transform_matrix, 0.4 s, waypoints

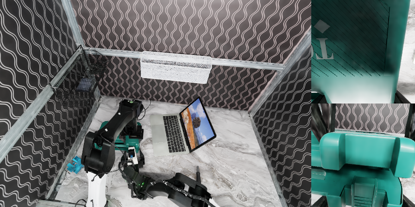R 317 217 48, 96 25 -13, 25 -97 0, 76. L 346 219 117, -15 0 -99, 11 -99 -1, 74. Camera -60 76 876, 67 5 -74, 11 -99 3
right matrix: 0.126 0.247 0.961 0.317 0.030 -0.969 0.246 0.217 0.992 -0.002 -0.129 0.048; gripper: 0.076
left matrix: 0.983 0.109 -0.148 0.346 0.110 -0.994 -0.002 0.219 -0.147 -0.014 -0.989 0.117; gripper: 0.074

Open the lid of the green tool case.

right matrix: 0.196 0.248 0.949 0.311 0.038 -0.969 0.246 0.216 0.980 -0.012 -0.199 0.028; gripper: 0.036
left matrix: 0.987 0.106 -0.124 0.352 0.106 -0.994 -0.009 0.221 -0.124 -0.004 -0.992 0.129; gripper: 0.033
